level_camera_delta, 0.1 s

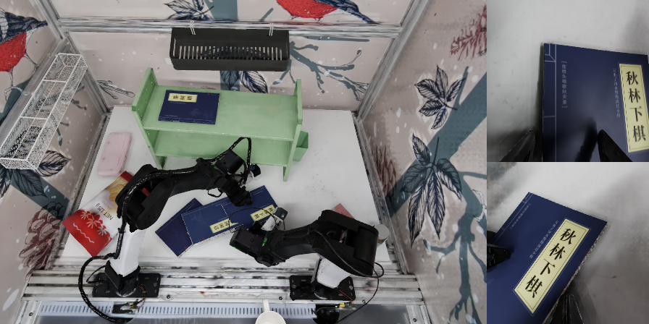R 86 964 364, 8 68 73, 82 37 -43, 0. L 26 956 471, 54 84 3, 45 -26 -85, 60. Camera 978, 1 84 55, 100 -2 0

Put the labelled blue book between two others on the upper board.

R499504498497499501500 L505499488500500500500
